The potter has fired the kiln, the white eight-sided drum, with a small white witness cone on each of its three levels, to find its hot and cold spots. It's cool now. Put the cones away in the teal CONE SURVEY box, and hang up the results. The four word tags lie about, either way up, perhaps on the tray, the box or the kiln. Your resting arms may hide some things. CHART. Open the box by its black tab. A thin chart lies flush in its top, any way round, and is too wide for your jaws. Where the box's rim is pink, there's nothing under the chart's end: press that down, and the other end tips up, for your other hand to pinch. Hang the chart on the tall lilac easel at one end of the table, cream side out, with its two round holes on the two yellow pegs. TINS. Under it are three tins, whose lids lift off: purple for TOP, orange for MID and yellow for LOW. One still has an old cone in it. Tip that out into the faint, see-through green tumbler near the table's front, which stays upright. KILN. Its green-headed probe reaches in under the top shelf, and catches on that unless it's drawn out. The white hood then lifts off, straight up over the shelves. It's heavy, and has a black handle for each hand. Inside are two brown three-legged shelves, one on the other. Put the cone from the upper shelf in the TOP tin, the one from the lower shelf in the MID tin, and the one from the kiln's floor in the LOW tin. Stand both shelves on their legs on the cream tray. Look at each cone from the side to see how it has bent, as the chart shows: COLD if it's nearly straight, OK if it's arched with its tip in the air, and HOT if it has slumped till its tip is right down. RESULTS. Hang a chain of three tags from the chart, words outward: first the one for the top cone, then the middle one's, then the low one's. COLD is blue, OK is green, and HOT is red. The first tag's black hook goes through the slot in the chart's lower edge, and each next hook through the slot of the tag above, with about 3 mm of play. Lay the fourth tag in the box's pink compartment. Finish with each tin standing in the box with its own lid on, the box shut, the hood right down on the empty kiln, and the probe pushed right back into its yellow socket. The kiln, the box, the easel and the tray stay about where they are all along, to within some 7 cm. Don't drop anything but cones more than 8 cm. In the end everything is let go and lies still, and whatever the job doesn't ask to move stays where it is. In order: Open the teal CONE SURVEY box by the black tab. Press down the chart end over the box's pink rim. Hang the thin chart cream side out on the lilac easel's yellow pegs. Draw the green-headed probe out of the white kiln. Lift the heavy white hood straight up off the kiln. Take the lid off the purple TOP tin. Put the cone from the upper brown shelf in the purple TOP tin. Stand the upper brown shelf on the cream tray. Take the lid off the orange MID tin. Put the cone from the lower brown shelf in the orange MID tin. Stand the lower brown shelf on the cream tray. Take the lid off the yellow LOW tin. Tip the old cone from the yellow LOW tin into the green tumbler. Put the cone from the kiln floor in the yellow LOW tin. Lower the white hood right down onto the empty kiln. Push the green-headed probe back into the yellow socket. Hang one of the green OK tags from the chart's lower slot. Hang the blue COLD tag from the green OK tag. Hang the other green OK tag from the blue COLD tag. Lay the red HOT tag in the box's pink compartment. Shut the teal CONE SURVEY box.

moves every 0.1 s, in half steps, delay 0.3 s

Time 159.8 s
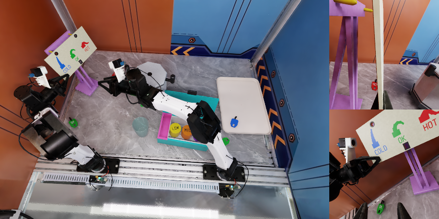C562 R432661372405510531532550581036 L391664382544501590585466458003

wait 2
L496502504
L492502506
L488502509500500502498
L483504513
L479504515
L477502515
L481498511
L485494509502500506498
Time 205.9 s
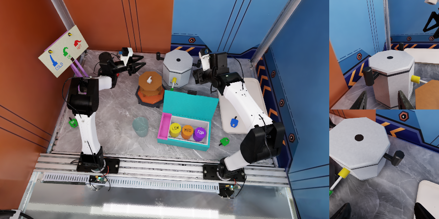C562 R549670393484568571594489532078 L476675416594496533534511406041

R499470410485480491500 L453514455508498504500
R502474406483480491500 L451518451506496504500
R502476394481476489500 L442528441502494504500
R503478388479474487500 L457520458502496504500
R505484383477474485500 L479512477
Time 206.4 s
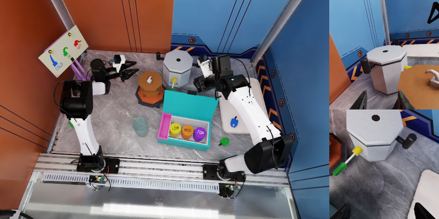C562 R548668378481576562589487544078 L466678406594497535535515407041

R506494393477476485500 L495508488
R508512393473478484500 L499512490
R510524395471478482500 L501512490
R511524411475482483500 L502512492
R515542411471482482500 L502510492
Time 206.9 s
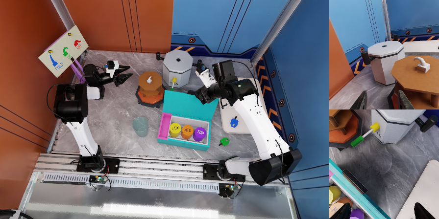C562 R547666361480584550580485558078 L460679402593498537537517409041

R519558411469480478500 L500506496
R519554421471484482500 L500504498
R518558425471484480500
R518562429471482480500
R516558435473484482500
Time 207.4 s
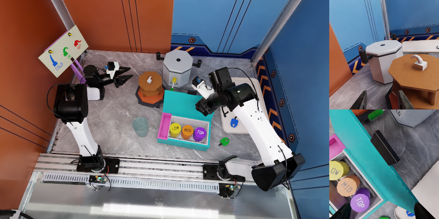C562 R547674348482592535570487570078 L461680401593498537536517408041

R518564435471484482500
R518566439471484482500
R518570439469484480500
R517548453475488483500
R516540461479490485500
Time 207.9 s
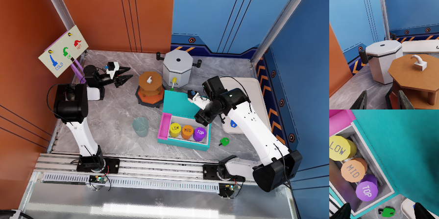C562 R547685340487597521562491578078 L461680401593498537536517408041

R518536463481492487500
R518540461479492487500
R518536463479494487500
R516530467481494489500
R516526469483496489500
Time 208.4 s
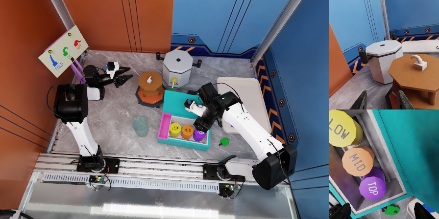C562 R548694335492599511555495583078 L461680401593498537536517408041

R516522469485496489500
R516522467483496489500
R516522467483496489500
R518520469483496489500
R518514469485498491500
